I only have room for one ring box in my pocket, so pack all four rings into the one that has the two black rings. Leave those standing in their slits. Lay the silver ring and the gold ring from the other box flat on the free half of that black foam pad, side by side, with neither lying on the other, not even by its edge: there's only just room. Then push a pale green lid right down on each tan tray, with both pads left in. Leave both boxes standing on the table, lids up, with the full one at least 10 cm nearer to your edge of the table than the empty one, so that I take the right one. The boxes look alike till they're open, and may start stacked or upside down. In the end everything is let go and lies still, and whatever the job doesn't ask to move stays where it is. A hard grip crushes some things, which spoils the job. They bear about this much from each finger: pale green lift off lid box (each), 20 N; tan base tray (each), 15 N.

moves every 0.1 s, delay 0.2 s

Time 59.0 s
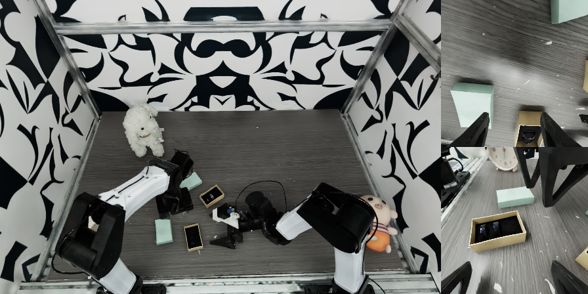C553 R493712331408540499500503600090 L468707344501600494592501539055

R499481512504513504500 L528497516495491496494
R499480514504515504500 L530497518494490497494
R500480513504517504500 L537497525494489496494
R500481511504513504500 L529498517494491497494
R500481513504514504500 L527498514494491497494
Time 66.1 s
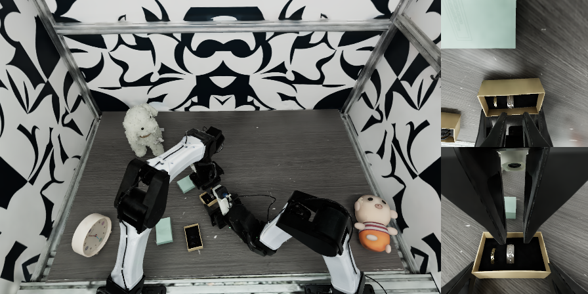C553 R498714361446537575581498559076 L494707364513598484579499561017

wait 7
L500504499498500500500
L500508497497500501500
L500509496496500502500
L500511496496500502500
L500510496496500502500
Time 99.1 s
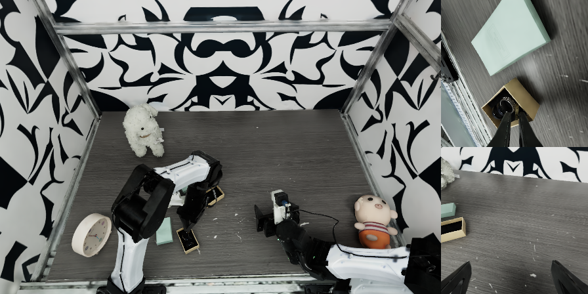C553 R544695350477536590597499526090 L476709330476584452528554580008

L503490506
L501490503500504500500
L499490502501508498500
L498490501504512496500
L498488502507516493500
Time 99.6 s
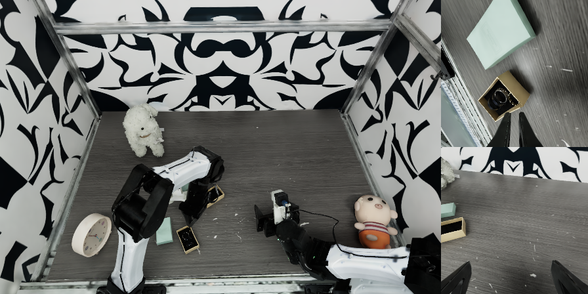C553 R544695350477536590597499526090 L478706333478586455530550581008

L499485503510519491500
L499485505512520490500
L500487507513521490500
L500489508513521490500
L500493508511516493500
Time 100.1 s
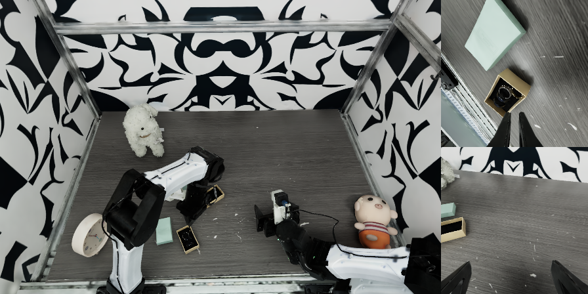C553 R544695350477536590597499526090 L478703333480591463547542577008

L500495508509511495500
L500498508506507498500
L499499506505505499500
L499498505505504500500
L499498505505503500500
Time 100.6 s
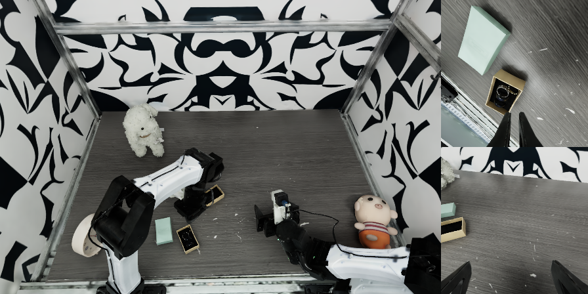C553 R544695350477536590597499526090 L478701334482594471560533573008

L499498504504502500500
L499498503503501500500
L499499501
hold
hold
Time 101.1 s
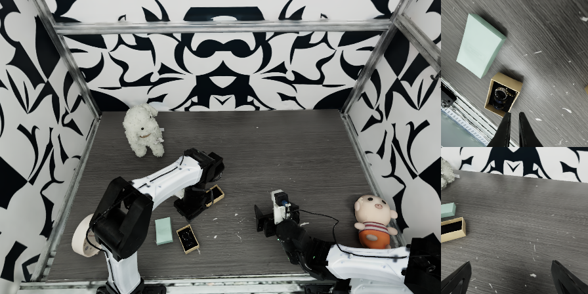C553 R544695350477536590597499526090 L478701335482595476562531572008

hold
hold
L493501499503505497510
L485503497505511495510
L479504497508516494516
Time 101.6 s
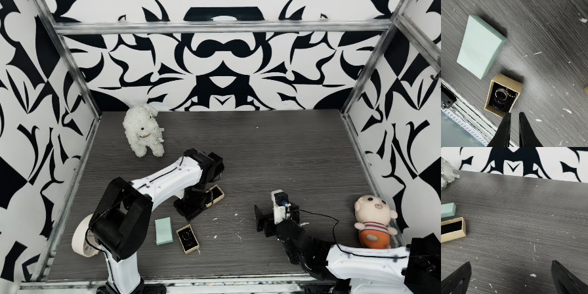C553 R544695350477536590597499526090 L478701335481595476563530572010

L478503501509519493511
L479505505510520492516
L479507506510521492510
L480507506511521492515
L481506506511522492511
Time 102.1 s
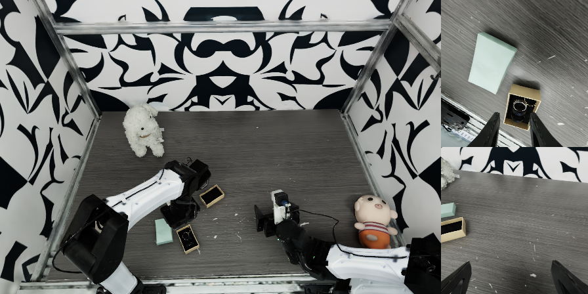C553 R544695350477536590597499526090 L468702331486598489579518559037

L483505508511521492516
L486505508510519493510
L489504508508516494505
L495503508506512496500
L497502508505510496511
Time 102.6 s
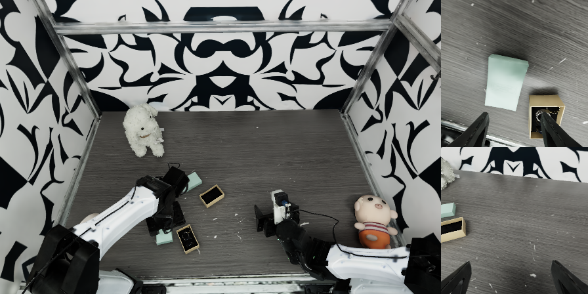C553 R544695350477536590597499526090 L460704330493600501590506543057

L498503507504509496511
L495503505504509496506
L496502504504509495500
L496502504504509494500
L499502505504507494500
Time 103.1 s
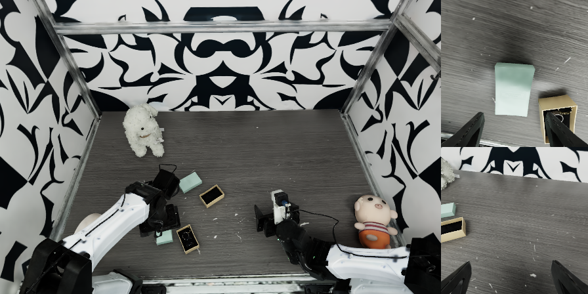C553 R544695350477536590597499526090 L456705330495600507595503531068

L503501505503505495500
L506501506502504496500
L506501506501502496500
L506501506501501497500
L505501505501501497500
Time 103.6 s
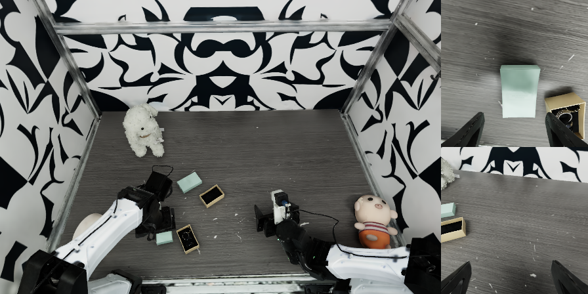C553 R544695350477536590597499526090 L454705330497600509597500526068

L504501504
L503501503
L501501502
hold
hold
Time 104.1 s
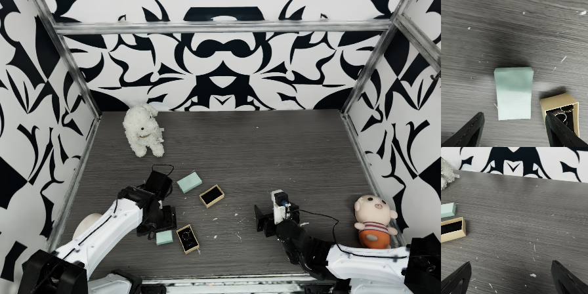C553 R544695350477536590597499526090 L455705331500599511597497525068

hold
hold
L500508501498499501500
L500514502496499501500
L500518502495499502500
L500516501496499501500
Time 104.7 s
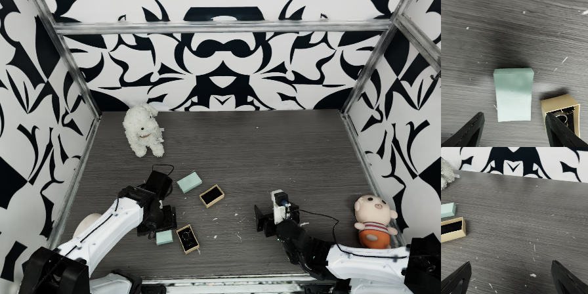C553 R544695350477536590597499526090 L455708331500600508597498525068

L500513500497499501500
L499511499497499501500
L499510499496499501500
L499511498496499501500
L499510497496500501500
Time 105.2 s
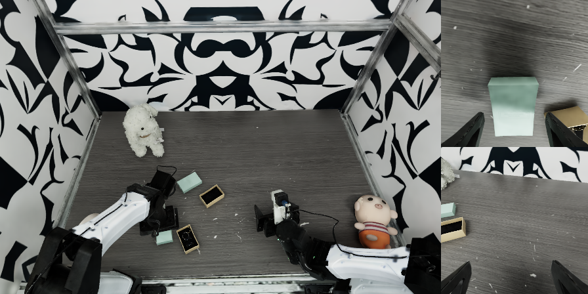C553 R544695350477536590597499526090 L455712332498600504597501526068

L500510498497500501500
L499507498
L499505497
L499502497498500501495
L499502496498500501495
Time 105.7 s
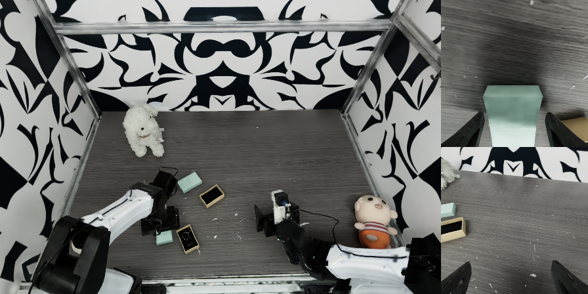C553 R544695350477536590597499526090 L456715333497600501597502526068

L499502496498500501494
L499501496499500501494
L499501496499500501494
L499501497499500501494
L499501497499499500494
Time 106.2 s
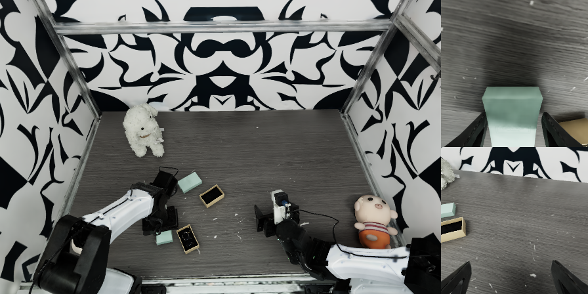C553 R544695350477536590597499526090 L456716333497600500597503526058

L499501497499499500494
L499501497499500500494
hold
hold
hold
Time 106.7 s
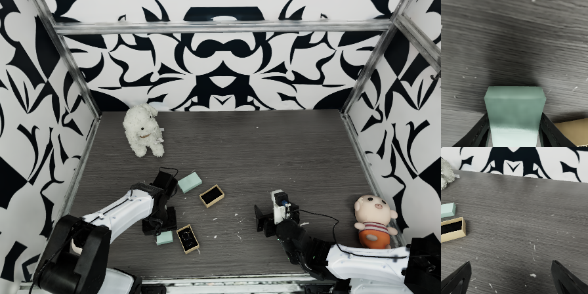C553 R544695350477536590597499526090 L456716333497600500597503526050

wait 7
L500485499
L499469498
L504457498501499499500
L511450503506499497500
L517460499511496493500
L522471492514494489500
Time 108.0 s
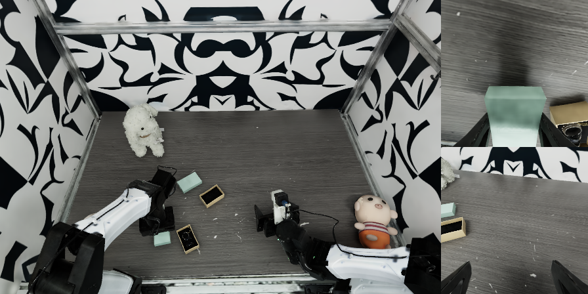C553 R544695350477536590597499526090 L455707331497600499597503526050

L526481488517491486500
L530488487518489485500
L534490491520488483500
L535488497521487483500
L527487506518488485500
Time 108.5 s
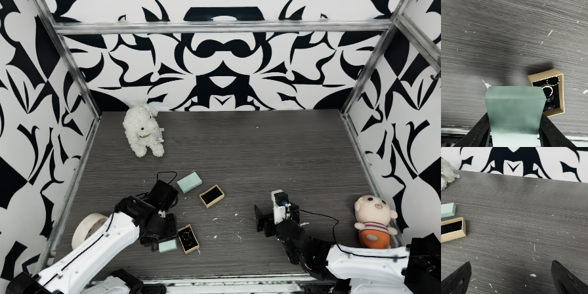C553 R544695350477536590597499526090 L463702320509598515595487528050

L523487510517487487500
L521488512516487488500
L521489510516489488500
L519487511515490489500
L514489516511490491500
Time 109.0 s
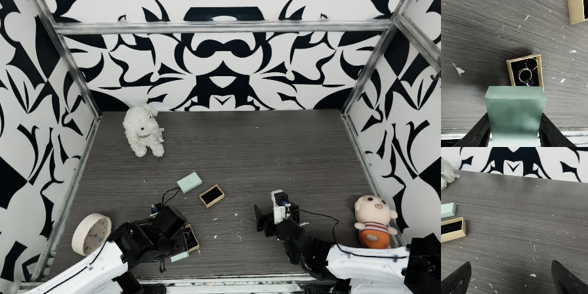C553 R544695350477536590597499526090 L470702315518594528591473531050

L511492518508491493500
L509495518505492494500
L509498517504493495500
L509498516503494495500
L510495514504496495507
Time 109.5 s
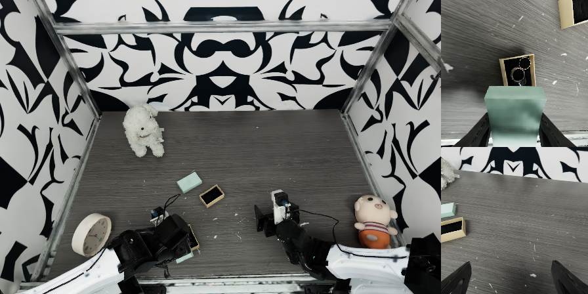C553 R544695350477536590597499526090 L472703315520592534587467537050

L510492513505497494500
L511490512505498494500
L511490512505498494500
L511490512505498494500
L510490511505498494500
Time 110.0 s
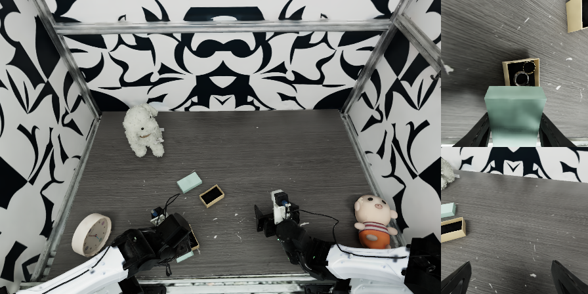C553 R544695350477536590597499526090 L471705316519592534586468539050

L509491510504499495500
L506492507503499497500
L505494505502500498500
L503495503
L503495502
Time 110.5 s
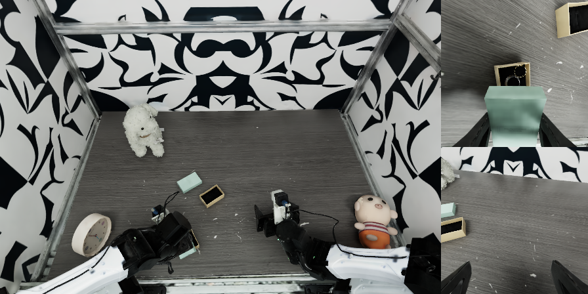C553 R544695350477536590597499526090 L473703318522590537584463539050

L502496502
L501497501
hold
hold
hold
